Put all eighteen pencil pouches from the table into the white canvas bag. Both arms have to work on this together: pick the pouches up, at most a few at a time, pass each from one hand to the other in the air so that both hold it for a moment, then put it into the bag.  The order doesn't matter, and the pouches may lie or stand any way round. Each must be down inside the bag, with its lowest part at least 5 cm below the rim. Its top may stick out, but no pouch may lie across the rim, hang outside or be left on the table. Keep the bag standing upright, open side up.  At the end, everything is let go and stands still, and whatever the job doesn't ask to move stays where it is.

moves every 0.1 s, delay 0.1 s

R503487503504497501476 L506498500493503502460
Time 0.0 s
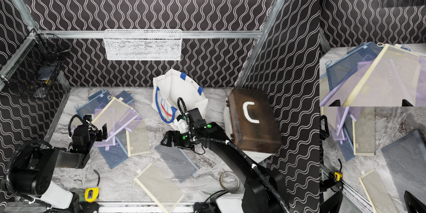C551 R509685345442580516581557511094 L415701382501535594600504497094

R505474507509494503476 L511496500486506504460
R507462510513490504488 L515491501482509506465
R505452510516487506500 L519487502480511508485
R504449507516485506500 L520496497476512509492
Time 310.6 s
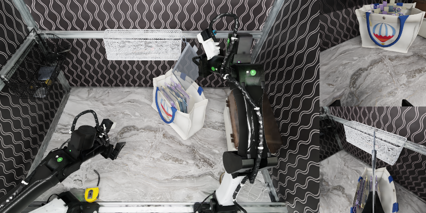C551 R531605394448538577582498557002 L451671346546556569580507440094

R511493516508502497499 L499496500
R510493514508502497499
R511492514508502497499
R512493513507503497499
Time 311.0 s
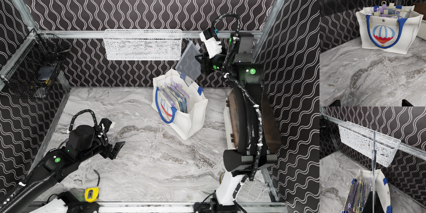C551 R534605398450535579583494556002 L450669346547556569580507440094

R511494513506502497499
R510495513506502498499
R510494512506503498499
R509492510507502498499
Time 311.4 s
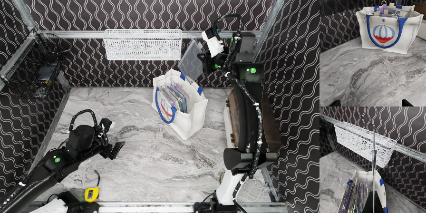C551 R536606400451534580584493554002 L450669346547556569580507440094

R507493508506502498499
R506495506504502498499
R505495505504502498499
R505495504504502498499
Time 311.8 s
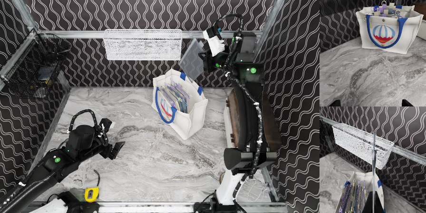C551 R537605402451532581584491554002 L450669346547556569580507440094

R505495504504502498499
R504495504503502498499
R504494503503502498499
R504495502503502498499
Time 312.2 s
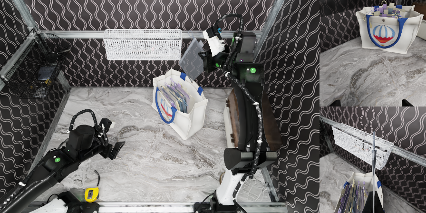C551 R537605402452532581584490554002 L450669346547556569580507440094

R504496502502502498499
R503497501
R502498500
hold
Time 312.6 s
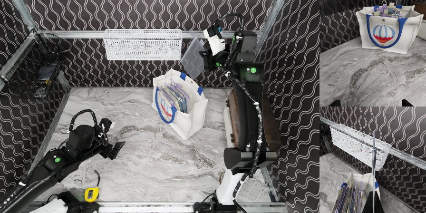C551 R538604403453531583584488552002 L450669346547556569580507440094

hold
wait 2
R497514504496499499499
R494527509493499498499
R491540513491499496499
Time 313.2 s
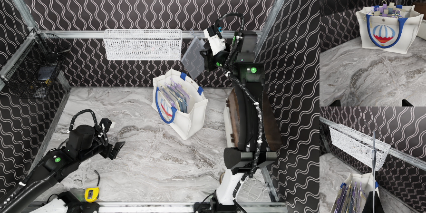C551 R538604403454531583585487552002 L450669346547556569580507440094

R490549515488499495499
R487552515488499495499
R486549514489498495499
R487549512490499495499
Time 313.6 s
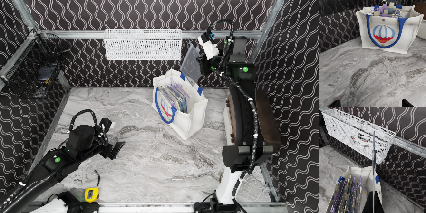C551 R536616407455541579584489553002 L450669346547556569580507440094

R488546512491499495499
R488547511491499495499
R488545512491499494499
R488546511492499494499
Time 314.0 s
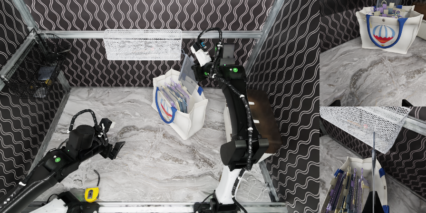C551 R534630411457551574583490554002 L450669346547556569580507440094

R488547510492498494499
R488549508491498495499
R489547508492499495499
R489546507492499495499
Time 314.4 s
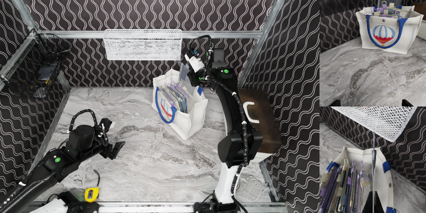C551 R532643414460560569582491556002 L451669346547555569580507440094

R489545506493499495499
R490540506494499496499
R490538505494499496499
R492526503496499497524
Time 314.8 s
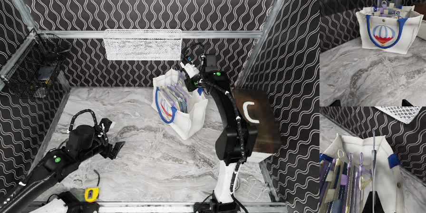C551 R530655416463567564582491556002 L451669346547555569580507440094

R493517501498498498524
R494510499499498499517
R494508498
R494508497
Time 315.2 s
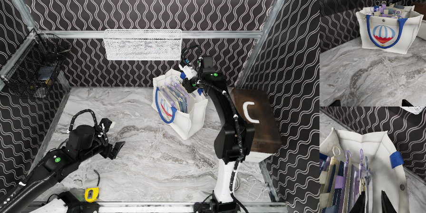C551 R529658417464568564582490557025 L451669346547555569580507440094

R494509497
R495507497
R497505497
R503494488502500502500
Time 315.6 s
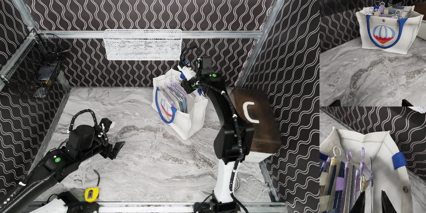C551 R528660417464569563581490557025 L451669346547555569580507440094

R508483478506501503500
R511471469510501504500
R514454467515501505500
R513448468515502507540
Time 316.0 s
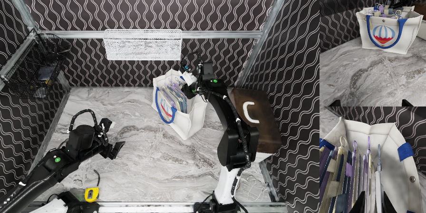C551 R529661409463568563581490558025 L451669346547555569580507440094

R511449468513503508540
R508455466508503508540
R507463463504503509530
R505474474502502507520
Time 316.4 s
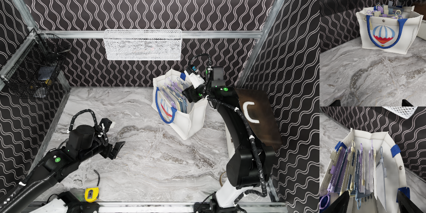C551 R532650398463560571583487555081 L451669346547555569580507440094

R506480473500503507505
R505484473499503507500
R506486471498503507500
R505485477499502506500
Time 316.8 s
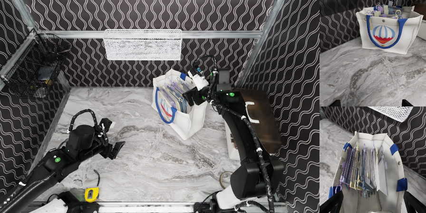C551 R534646391462558572585490553093 L451669346547555569580507440094

R504483480500502506500
R503487482500502505500
R503489482499502505500
R503488483500501505500
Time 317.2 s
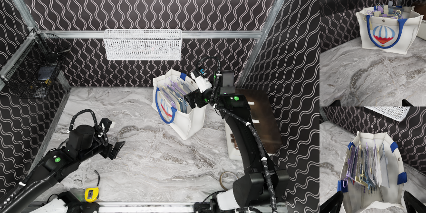C551 R535643386462558572586492551093 L451669346547555569580507440094

R503487485500501505500
R503488485500501505500
R503488485500501505500
R502489485500501504500
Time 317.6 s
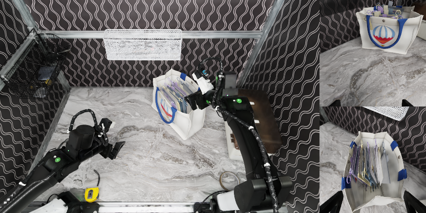C551 R535642383462557572586494551093 L451669346547555569580507440094

R502489488500501504500
R501490491500501504500
R501492493500501504500
R501492494500501503500
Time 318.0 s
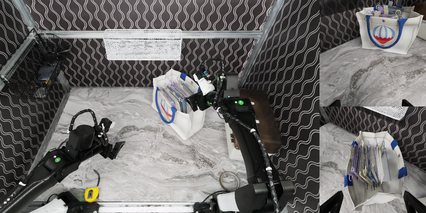C551 R536641381462557572586495550093 L451669346547555569580507440094

R501491494501501503500
R501491494501501503500
R501491495501500503500
R500493497
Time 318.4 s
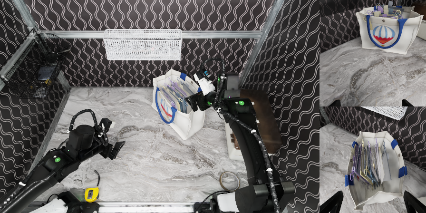C551 R536640380461557573587496549093 L451669346547555569580507440094

R500497499
hold
R500498501
R500498501
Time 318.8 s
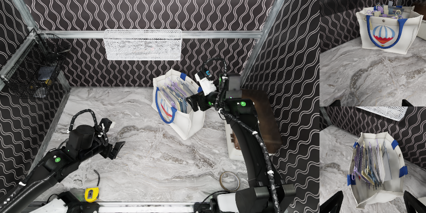C551 R536640380460556572587498550093 L451669346547555569580507440094

R500498501
R500498501
R500498501
R500498501
R500498501
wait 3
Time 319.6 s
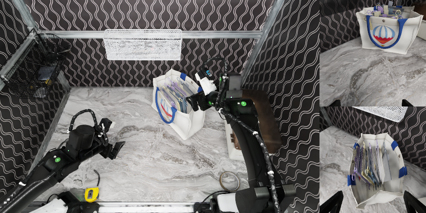C551 R536639380460556573587497550093 L451669346547555569580507440094

hold
hold
hold
hold
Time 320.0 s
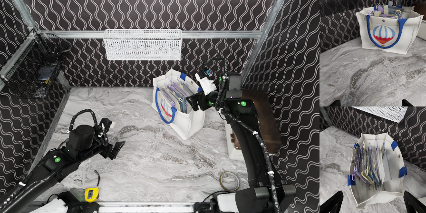C551 R536639380460556573587497550093 L451669346547555569580507440094

hold
hold
hold
hold
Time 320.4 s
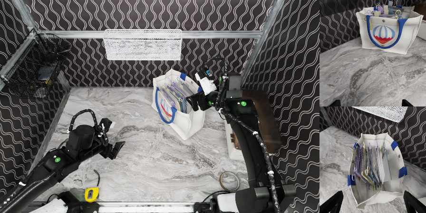C551 R536639380460556573587497550093 L451669346547555569580507440094

hold
hold
hold
hold
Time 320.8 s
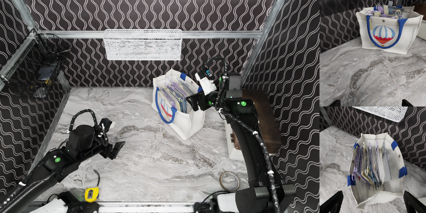C551 R536639380460556573587498550093 L451669346547555569580507440094

done
